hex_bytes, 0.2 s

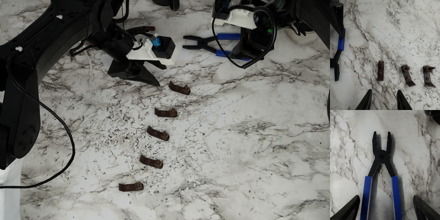R 144 830 476, -53 84 8, 10 -3 99, 78. L -27 786 372, 67 71 -22, -33 1 -94, 35. Camera 858, -1 94 35, 100 1 0

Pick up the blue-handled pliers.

8018007FD7FC8047F81EB80080380C7F98068009B2
